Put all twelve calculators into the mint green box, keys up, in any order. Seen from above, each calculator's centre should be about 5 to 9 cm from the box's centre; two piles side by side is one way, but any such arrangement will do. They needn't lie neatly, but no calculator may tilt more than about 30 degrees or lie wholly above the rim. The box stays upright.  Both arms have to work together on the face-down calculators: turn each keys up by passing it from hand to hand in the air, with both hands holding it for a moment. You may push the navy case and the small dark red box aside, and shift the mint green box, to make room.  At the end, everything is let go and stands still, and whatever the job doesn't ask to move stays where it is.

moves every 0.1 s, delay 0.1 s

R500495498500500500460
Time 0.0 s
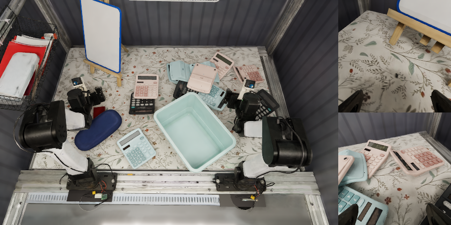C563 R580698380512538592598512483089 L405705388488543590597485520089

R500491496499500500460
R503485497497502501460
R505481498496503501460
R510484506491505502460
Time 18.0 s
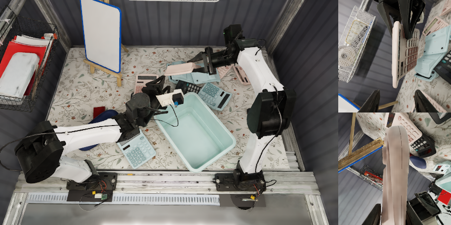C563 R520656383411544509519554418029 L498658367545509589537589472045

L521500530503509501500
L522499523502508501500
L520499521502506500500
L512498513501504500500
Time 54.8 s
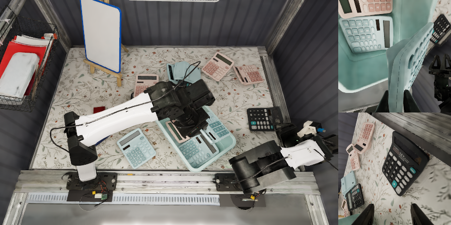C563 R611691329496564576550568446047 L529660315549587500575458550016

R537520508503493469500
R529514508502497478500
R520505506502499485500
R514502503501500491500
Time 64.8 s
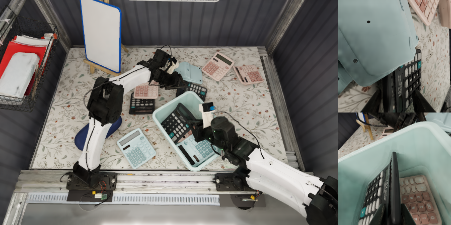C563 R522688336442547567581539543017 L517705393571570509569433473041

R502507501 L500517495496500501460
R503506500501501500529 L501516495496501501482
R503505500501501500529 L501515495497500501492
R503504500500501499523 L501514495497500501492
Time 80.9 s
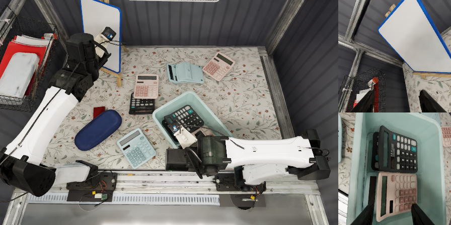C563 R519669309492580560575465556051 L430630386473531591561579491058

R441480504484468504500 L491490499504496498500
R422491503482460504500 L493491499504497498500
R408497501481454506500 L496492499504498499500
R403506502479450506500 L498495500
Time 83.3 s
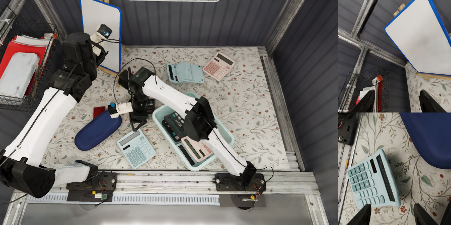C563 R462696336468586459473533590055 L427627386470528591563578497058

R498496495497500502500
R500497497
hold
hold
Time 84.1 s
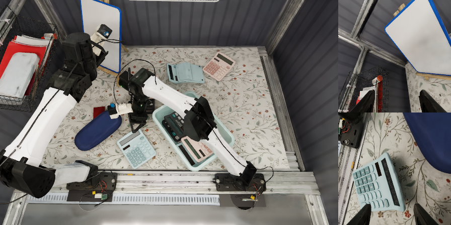C563 R462696334467584456472536589055 L427627386470528591563578497058

R500497502
R500496502
R499496502
R499496502
R496493495502499502500
R492490487503499503500
R490501484503499503500
R487513482503499502500
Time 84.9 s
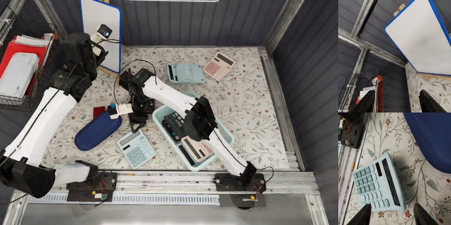C563 R462695333467584456472535589055 L427627386470528591563578497058

R484524484
R483530488
R484528491
R485524493502502502500
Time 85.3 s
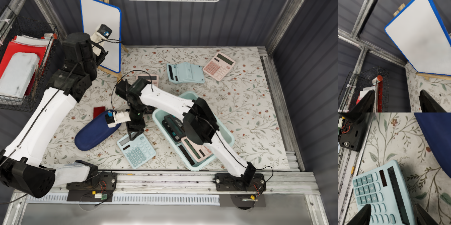C563 R459701327467584456470535589055 L427627386470528591563578497058

R488515495502502502500
R492508497
R497508504502501500500
R502513509501501498500
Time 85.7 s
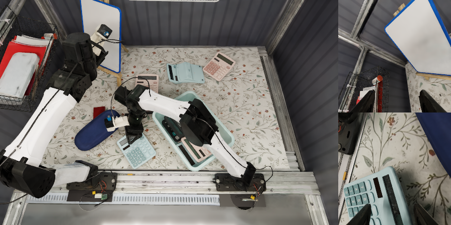C563 R457706326466583457471534589055 L427627386470528591563578497058

R503512508
R502512506
R501511504500501498460
R501510504500500498460
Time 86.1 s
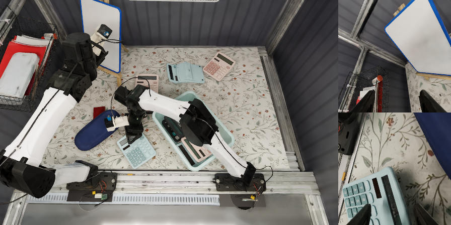C563 R456707326466583457471534589046 L427627386470528591563578497058

R502509504500500498464
R501509504501500498481
R501511505502500497485
R501512507504500497487
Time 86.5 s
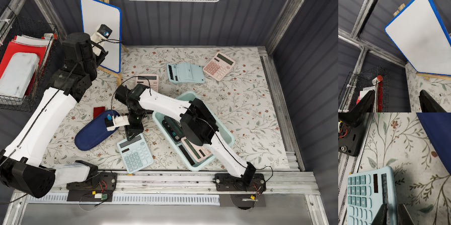C563 R457705325465581454471538588013 L427627386470528591563578497058

R501512508504500497488
R501512508505500497488
R500508508506500499490
R500503508507500500490
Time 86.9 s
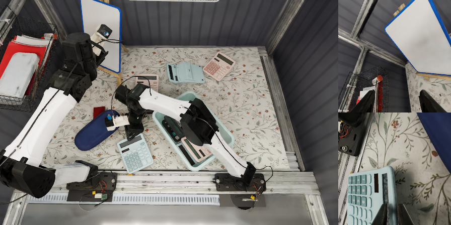C563 R457705325465581453471538588013 L427627386470528591563578497058

R500495508508500503490
R499486509510501506490
R498478510512501509490
R496470510513501511490
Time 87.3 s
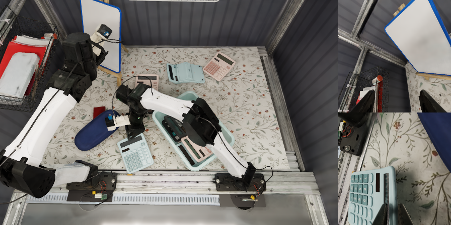C563 R458702324464582455470535589012 L427627386470528591563578497058

R493462512514501514490
R491454512514501516490
R493450508512501517490
R494450506511500517490
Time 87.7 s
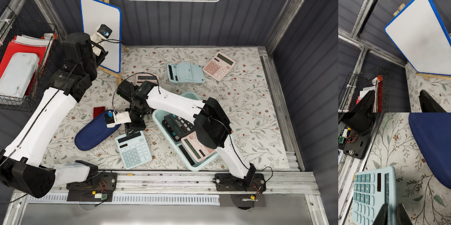C563 R458692326454582465467521592011 L427627386470528591563578497058

R495448505511500517490
R494445506512500517490
R502442505508503513490
R509441505503506509490
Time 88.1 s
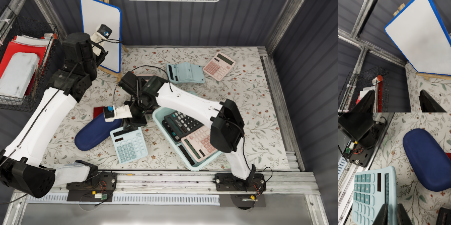C563 R458676326442577473465507594011 L427627386470528591563578497058

R526444505496513504490
R540445505490519501490
R557449502483525499490
R567455498478529499490
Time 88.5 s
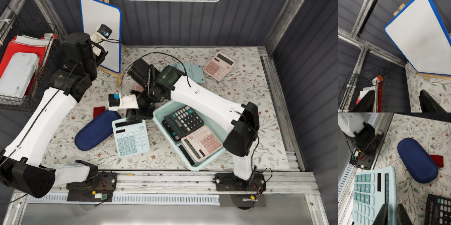C563 R467659328436574479477507597011 L427627386470528591563578497058

R573465495474532500490
R573472494471534502490
R572481496471536505490
R571486498472538508490
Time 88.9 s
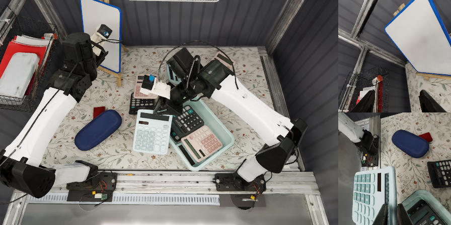C563 R493647327430570488511527596011 L427627386470528591563578497058

R571494499477539509490
R570498500481539510490
R567506497488539506490
R566511495492538501490
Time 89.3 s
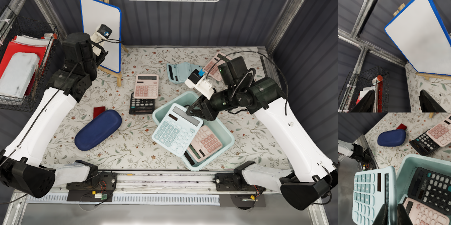C563 R520646326424565510548545575011 L427627386470528591563578497058

R551522493495529497490
R540532496496523494490
R522534501496514495490
R511528505497508497490
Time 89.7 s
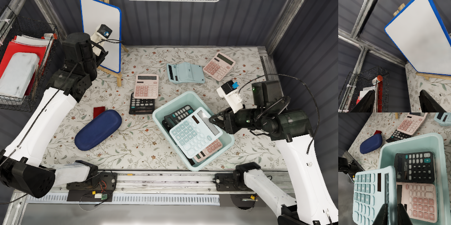C563 R537652321431566530569547555011 L427627386470528591563578497058

R504514509499505499490
R501503511502503500490
R500497512504502500490
R499497512503502500490
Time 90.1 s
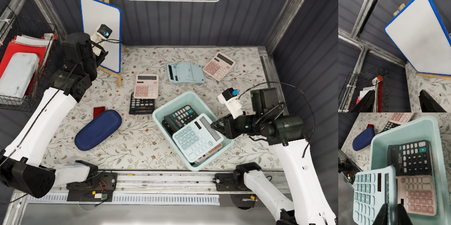C563 R539658319434569530572547550011 L427627386470528591563578497058

R499497511503502500490
R499497511503502501490
R499497510503501501490
R499498507
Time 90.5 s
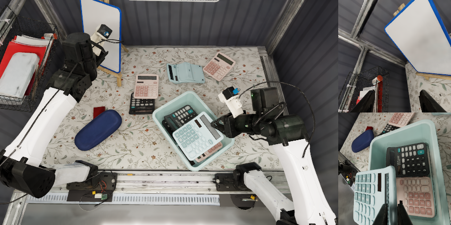C563 R539658321435569532573546550011 L427627386470528591563578497058

R499500504
hold
hold
hold
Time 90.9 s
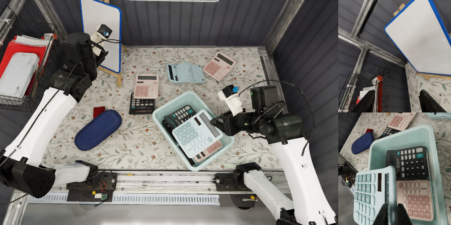C563 R538658322434568533573546551011 L427627386470528591563578497058

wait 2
R503504501498500498490
R506509502498500496490
R511521504496499492490
R515533505495498489490
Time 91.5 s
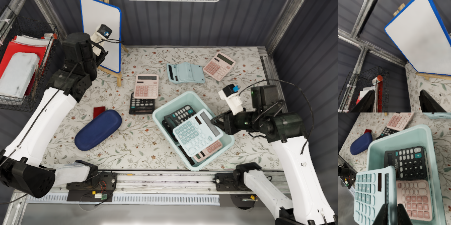C563 R539659324436569533574545549011 L427627386470528591563578497058

R517541500495497489490
R516543496496497490490
R511535494499496493490
R506527495502496496490
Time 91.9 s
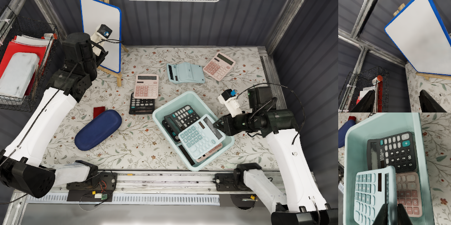C563 R544673324443578526579543545011 L427627386470528591563578497058

R503514498504497498490
R501505499504497498490
R500499500503498499490
R500499500502498499490
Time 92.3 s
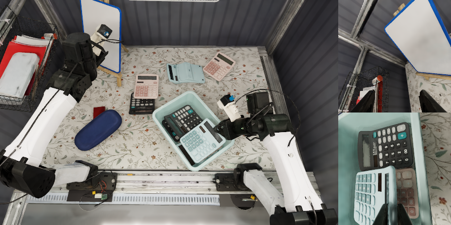C563 R545677324443578527579541546011 L427627386470528591563578497058

R500499499501498499529
R500498498501498499529
R500497498501498499522
R500497498
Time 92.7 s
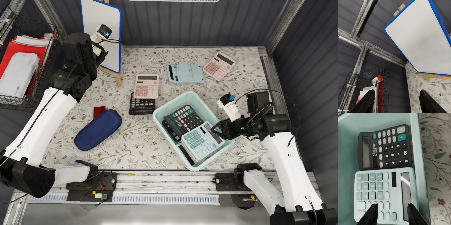C563 R545677324443577528578540547038 L427627386470528591563578497058

R504492496
R507486495
R513478492
R515474487
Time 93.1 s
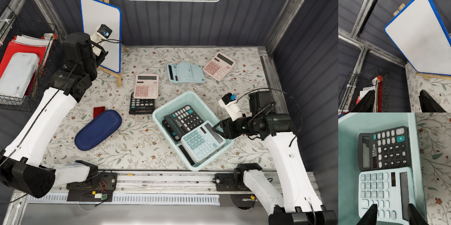C563 R547674325444577530579539547038 L427627386470528591563578497058

R516471490499494499500
R514470493499489498500
R509480514503481494500
R504489531507474491500
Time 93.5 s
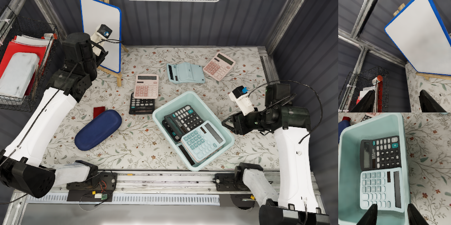C563 R554664327447578533580533550038 L427627386470528591563578497058

R497502551513470488535
R492508565518468486535
R489514575522471484518
R488513580526475484500
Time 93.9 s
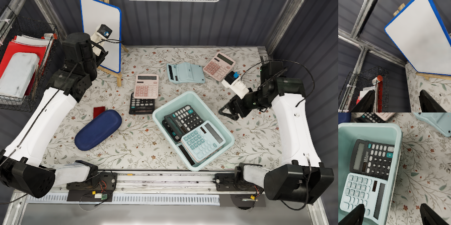C563 R553665344446580525565521573072 L427627386470528591563578497058

R490514583528480484500
R492516585528485484500
R495517588529490484500
R497518590529493483500
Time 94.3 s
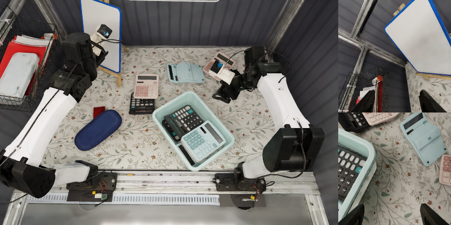C563 R550672368451581533550494587073 L427627386470528591563578497058

R494520588531495480500
R490521587532497477500
R469523566531494472500
R453525548529492468500
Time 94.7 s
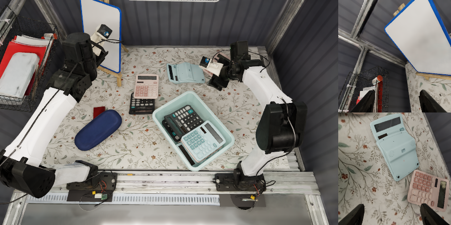C563 R547682392463578550539463585073 L427627386470528591563578497058

R453528528523492471500
R463533517517495475500
R486531514511500482500
R500525515507503488500
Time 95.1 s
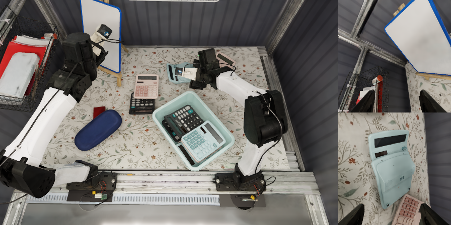C563 R528691399474574562515440578073 L427627386470528591563578497058

R505515512505503493500
R505509508503503495500
R504508504501502497500
R504509502500502497500
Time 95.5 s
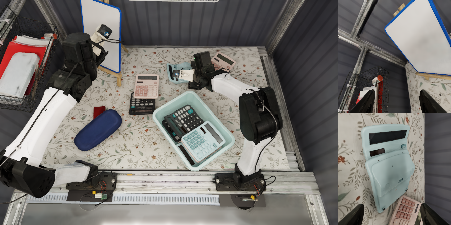C563 R529693402480572567512434575073 L427627386470528591563578497058

R504510501499502497500
R503511500499502497500
R503510499498501497500
R503508499
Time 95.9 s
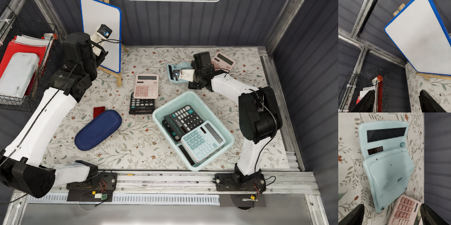C563 R529695403482572567512434574073 L427627386470528591563578497058

R501504499
hold
hold
hold
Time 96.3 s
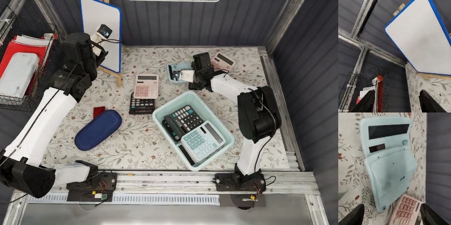C563 R530695403483573567512434575073 L427627386470528591563578497058

R497501505501501500506
R494502512503501500506
R492512519504502499500
R490517526505503499500
R489515529506502499500
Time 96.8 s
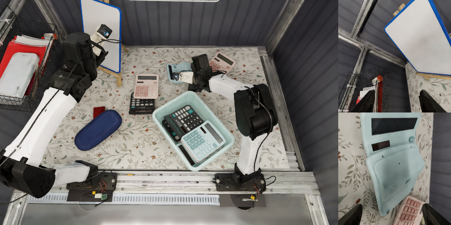C563 R530702404486574565511436576078 L427627386470528591563578497058

R488510530506501501500
R490497525506501502500
R492486520507500502500
R497491508503500501495
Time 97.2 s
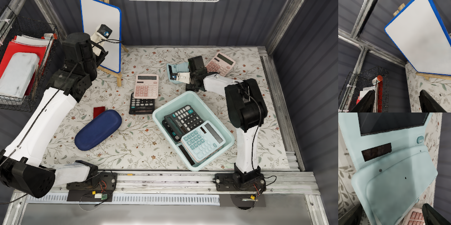C563 R528709410488574566511435575078 L427627386470528591563578497058

R500499501501500501495
hold
hold
R499497501501500501460 L502502501499501497500
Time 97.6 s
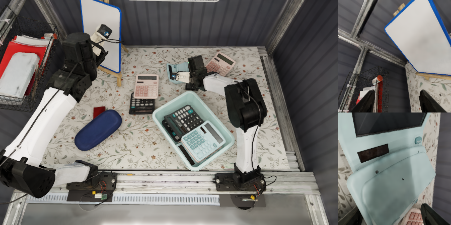C563 R528709411488574567511434575074 L427627386470528591563578497058

R499496502501500501460 L504505501498502494500
R499495502501500501460 L512513501496504485500
R499503493495499500460 L518519502496505477500
R500506490494499500461 L527528501495505466500
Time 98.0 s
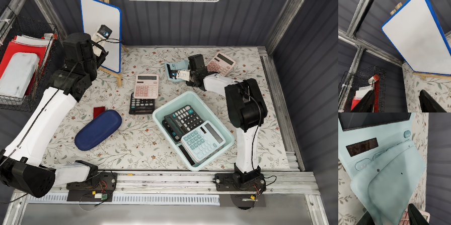C563 R529705414489569572513429570039 L428629385473531591567574494058

R500506489493498499462 L533536500494505458500
R499507488492498499463 L538540498495503452486
R499506488492498499463 L541544497495502449486
R500502488493498500490 L543546496495501448493
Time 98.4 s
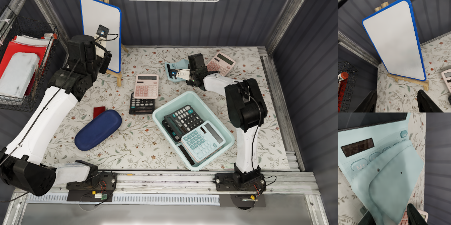C563 R529705414489568572513429569037 L436638385489543590589544490048

R499498488493498500490 L546538497497500446500
R499489488496498501490 L547527498500498445500
R499479488500498503490 L547519499502497444500
R499470488505498505490 L548514500502497444500
